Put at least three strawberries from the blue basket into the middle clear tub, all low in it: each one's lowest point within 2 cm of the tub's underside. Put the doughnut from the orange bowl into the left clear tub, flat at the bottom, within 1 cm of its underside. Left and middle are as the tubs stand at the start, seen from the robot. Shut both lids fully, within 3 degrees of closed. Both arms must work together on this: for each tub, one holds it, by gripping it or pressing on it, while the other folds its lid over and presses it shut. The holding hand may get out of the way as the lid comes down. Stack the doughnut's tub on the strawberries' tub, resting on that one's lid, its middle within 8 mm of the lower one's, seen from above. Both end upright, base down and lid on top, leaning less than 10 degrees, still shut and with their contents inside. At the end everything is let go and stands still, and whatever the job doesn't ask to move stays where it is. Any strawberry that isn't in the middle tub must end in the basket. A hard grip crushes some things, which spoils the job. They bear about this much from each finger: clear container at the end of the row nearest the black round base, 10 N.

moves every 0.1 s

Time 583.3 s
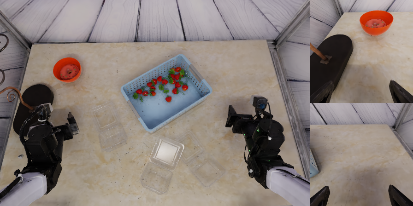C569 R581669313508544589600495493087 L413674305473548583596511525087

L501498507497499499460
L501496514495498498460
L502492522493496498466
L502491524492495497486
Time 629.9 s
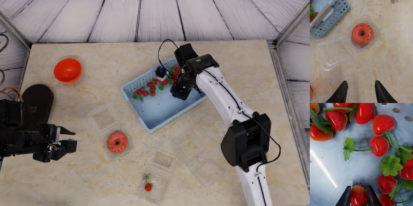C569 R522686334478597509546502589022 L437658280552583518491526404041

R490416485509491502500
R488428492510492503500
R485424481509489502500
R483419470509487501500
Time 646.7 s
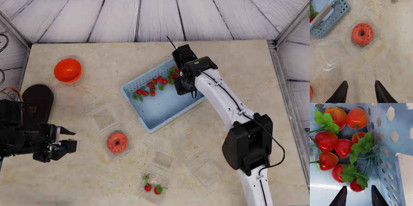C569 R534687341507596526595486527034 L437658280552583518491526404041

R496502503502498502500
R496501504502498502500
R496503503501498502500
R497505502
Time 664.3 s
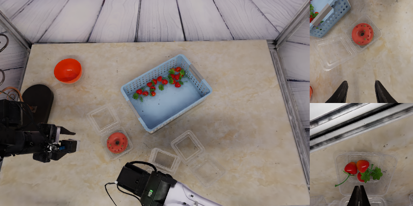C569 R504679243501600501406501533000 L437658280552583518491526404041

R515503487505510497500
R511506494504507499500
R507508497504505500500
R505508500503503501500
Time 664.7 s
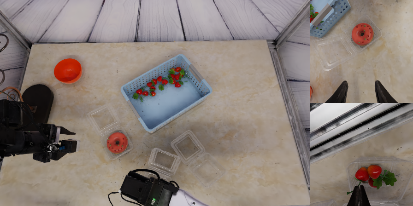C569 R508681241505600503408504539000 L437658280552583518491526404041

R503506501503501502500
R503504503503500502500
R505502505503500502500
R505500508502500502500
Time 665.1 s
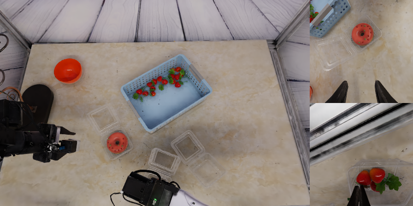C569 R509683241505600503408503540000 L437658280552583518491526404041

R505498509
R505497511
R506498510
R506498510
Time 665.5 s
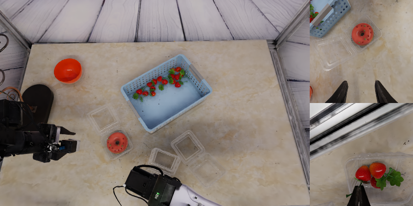C569 R510684243504600503409503541000 L437658280552583518491526404041

R506498510
R506496509
R505494508
R503486506
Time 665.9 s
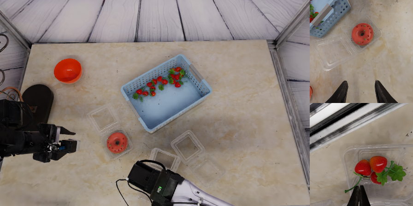C569 R511684246504600503409503541000 L437658280552583518491526404041

R501477504
R500470503
R500466503
R503475501
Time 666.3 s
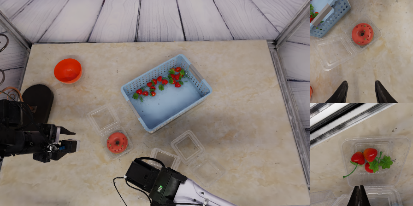C569 R509678248502600504408500540000 L437658280552583518491526404041

R506485499
R507492499
R506494499
R504494500
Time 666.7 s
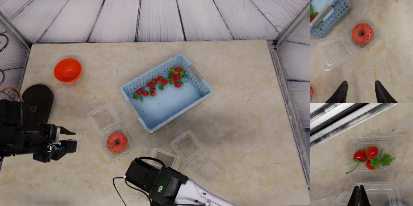C569 R510676247503600503408502540000 L437658280552583518491526404041

R503494501
R503494501
R502495501
R501497501
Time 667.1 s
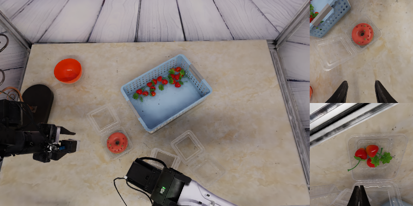C569 R510674247503600504408501539000 L437658280552583518491526404041

hold
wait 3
R498507493
R496514485
R495519481
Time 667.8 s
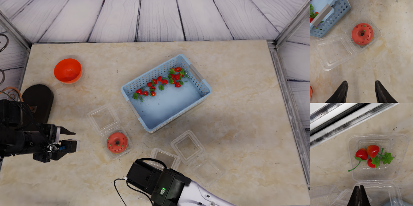C569 R511675246504600505408501539000 L437658280552583518491526404041

R495522480
R496519487
R496518493
R497518496
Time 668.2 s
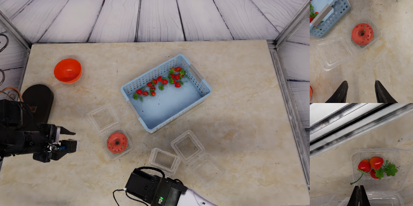C569 R510678243503600505408501539000 L437658280552583518491526404041

R498519496
R499519496
R499518496
R499517496
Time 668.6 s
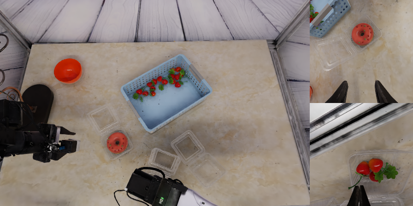C569 R509680243501600506408499539000 L437658280552583518491526404041

R499517496
R501518498
R501518499
R502517501
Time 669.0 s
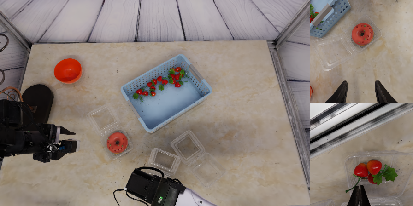C569 R509682243501600506408499539000 L437658280552583518491526404041

R502516502
R502516504
R502515506
R501514506
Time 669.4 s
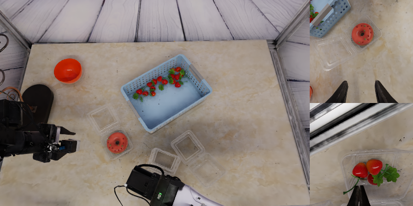C569 R509683245502600505408500540000 L437658280552583518491526404041

R500512507
R499508507
R497505507
R496497505
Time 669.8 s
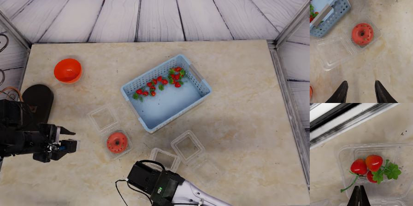C569 R509683247502600506408499540000 L437658280552583518491526404041

R497490502
R500488498498504498500
R502486496497509498500
R502487495496516499500
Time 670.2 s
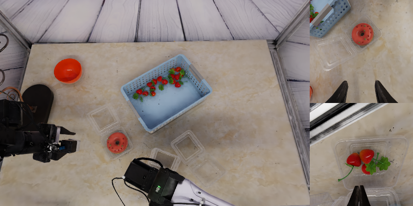C569 R508679248502600505410499543000 L437658280552583518491526404041

R502487495496522501500
R501487494495526502500
R500486494494528503500
R497484494494529504500
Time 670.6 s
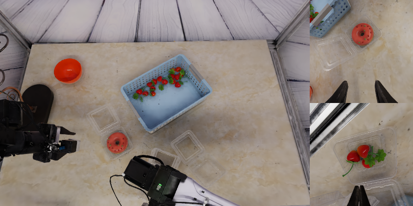C569 R508675248502600503421500562000 L437658280552583518491526404041

R496484493494530504500
R497489493495522503500
R498494494496515502500
R499498495497508502500
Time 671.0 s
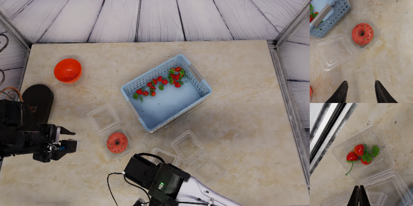C569 R508672247500600500434500575000 L437658280552583518491526404041

R498498496498505502500
R498499496498504502500
R498499496498503502500
R498499497
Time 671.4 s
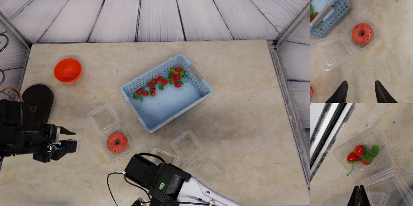C569 R507671247499600499437500578000 L437658280552583518491526404041

R499500498
hold
hold
hold
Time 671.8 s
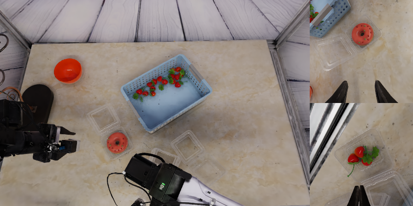C569 R507671246498600498438501578000 L437658280552583518491526404041

hold
R500503499500507500535
R499505498500515500535
R499506496500521500522
R498507495500524500500
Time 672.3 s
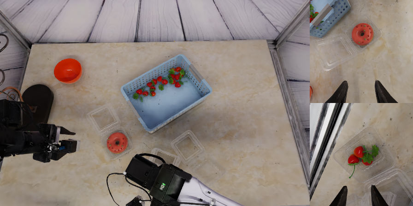C569 R508672246499600498449501586034 L437658280552583518491526404041

R497507496501525500500
R495507495501526500500
R494507495501526501500
R495507495501526501500
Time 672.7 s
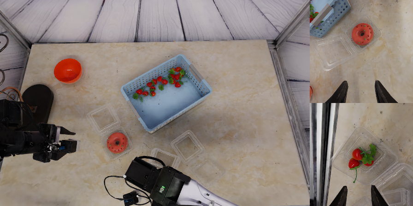C569 R507674245499600498473502596034 L437658280552583518491526404041

R496508495501527500500
R495507495502527500500
R494507495502527501500
R495507496502526500500
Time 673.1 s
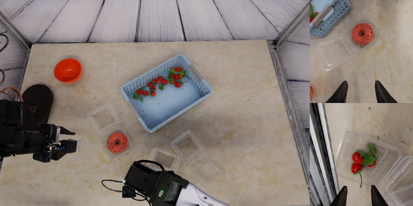C569 R507676243498600498499502600034 L437658280552583518491526404041

R496507497502527500500
R495507498503527500500
R496509498503527500500
R497509498503526500500
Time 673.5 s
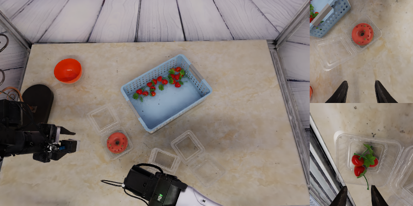C569 R506677242498600498522502598034 L437658280552583518491526404041

R497512499503520500500
R496514500503513500500
R496517501503506500500
R496519502503503500500
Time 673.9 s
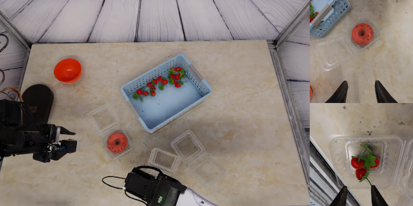C569 R506680241497600499538502592034 L437658280552583518491526404041

R497521502
R497521502
R497520502502499498500
R497520502502499498500
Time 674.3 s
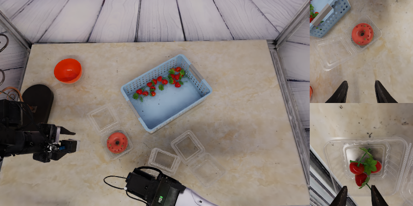C569 R506683241496600499540502592034 L437658280552583518491526404041

R498520501502499498500
R499520501502499498500
R499519501502499498500
R499516501502498498500
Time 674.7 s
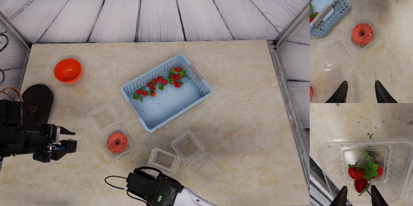C569 R506685241496600499540502592034 L437658280552583518491526404041

R499513501502498497500
R499511501502498497500
R499511501502499497500
R499510501502499498500
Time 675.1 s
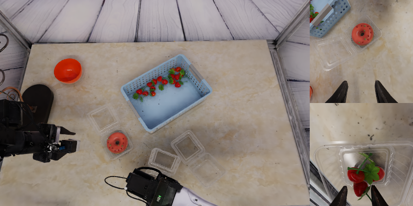C569 R506687241497600499540502592034 L437658280552583518491526404041

R499508501502499498500
R500505501
R501503501
hold
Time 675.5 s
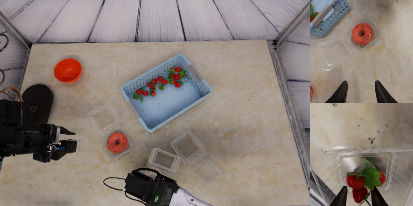C569 R505688242497600501539500592034 L437658280552583518491526404041

hold
hold
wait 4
R500500499499500500495
R500500499499500500495
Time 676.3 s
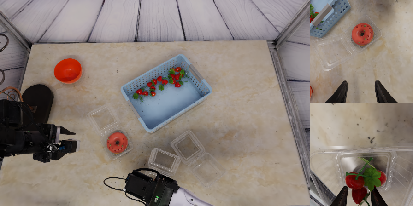C569 R506689242498600501539500592031 L437658280552583518491526404041

R500500499500500500494
R500500499500500500494
R500499500500500500494
R500499499500500500494
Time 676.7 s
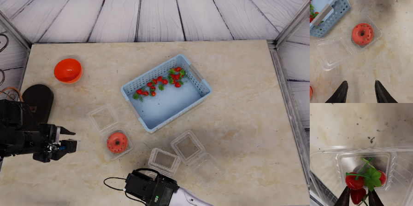C569 R506689242498600501539500592025 L437658280552583518491526404041

R500499499500500500494
R500499499500500500494
R500499500500500500494
R500499500500500500507
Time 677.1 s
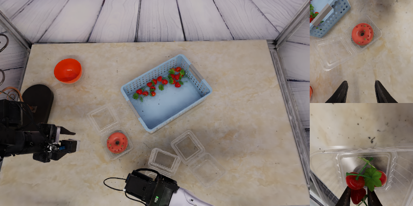C569 R506689241498600501539500592022 L437658280552583518491526404041

hold
R500498500500492500500
R500497500500484500500
R499496500500477500500
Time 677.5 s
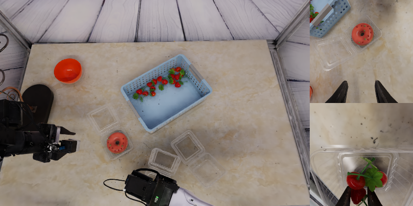C569 R506689241498600501535499594022 L437658280552583518491526404041

R499495501500473500500
R498495501500471500500
R497495501500470501500
R495495502500470501500
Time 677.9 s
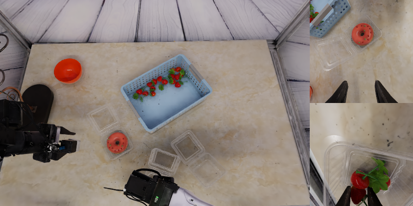C569 R506689241499600501511499599022 L437658280552583518491526404041

R494496502500469501500
R494497502499469501500
R495499502499469501500
R496500501499478501500
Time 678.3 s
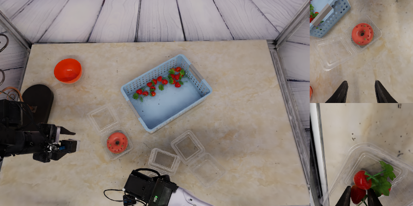C569 R506689241499600501480499598022 L437658280552583518491526404041

R496499501499486501500
R496498501499492502500
R496498502499495502500
R496498501499497502500
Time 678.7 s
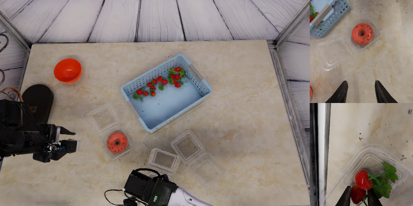C569 R506689241499600500472499596022 L437658280552583518491526404041

R496498501
R496498501
R496498501
R497498502
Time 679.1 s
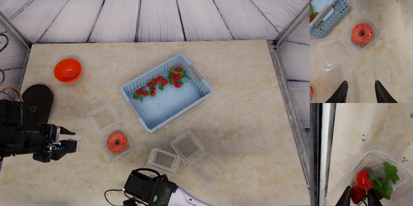C569 R506689240499600499470500595022 L437658280552583518491526404041

R497498502
R498499502
R499500502
hold
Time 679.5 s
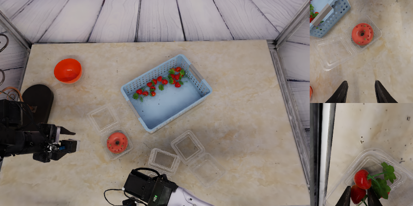C569 R505688241498600499470500595022 L437658280552583518491526404041

hold
hold
hold
hold
R500500500500500499514
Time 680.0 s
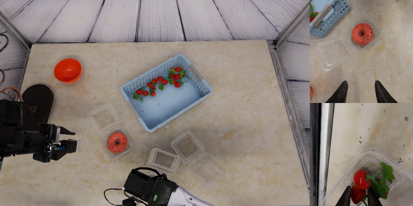C569 R505688241497600499470500595025 L437658280552583518491526404041

R500500500500500499508
hold
R502501499
R502501499
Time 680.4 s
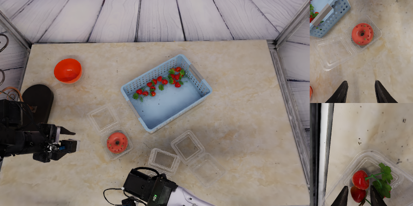C569 R504688241497600500470499595031 L437658280552583518491526404041

R502501499
R502500499
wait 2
R499489500
R497479501
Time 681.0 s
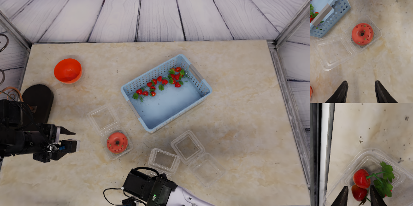C569 R505687241498600499470500595031 L437658280552583518491526404041

R497466502500502501500
R500457502500503501500
R504464500500503501500
R507464502499510504500
